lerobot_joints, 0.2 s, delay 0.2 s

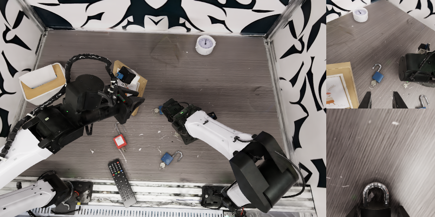R joints 39 101 58 -50 14 103, 240 -160 14, 11 -22 -97, -89 -45 0, 46. L joints -39 73 62 -21 9 -2, 288 30 247, 51 -65 -56, -72 -68 13, 27. Camera 66 -47 777, 34 0 -94, 3 -100 1
{"right_j1.pos": 39.1, "right_j2.pos": 101.5, "right_j3.pos": 57.8, "right_j4.pos": -50.2, "right_j5.pos": 14.0, "right_j6.pos": 103.1, "right_grip.pos": 49, "left_j1.pos": -39.2, "left_j2.pos": 73.4, "left_j3.pos": 62.0, "left_j4.pos": -21.3, "left_j5.pos": 9.1, "left_j6.pos": -1.9, "left_grip.pos": 29}

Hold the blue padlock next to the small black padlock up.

{"right_j1.pos": 39.7, "right_j2.pos": 98.3, "right_j3.pos": 62.7, "right_j4.pos": -58.1, "right_j5.pos": 13.8, "right_j6.pos": 103.0, "right_grip.pos": 50, "left_j1.pos": -40.1, "left_j2.pos": 75.2, "left_j3.pos": 62.8, "left_j4.pos": -20.5, "left_j5.pos": 9.7, "left_j6.pos": -1.5, "left_grip.pos": 12}
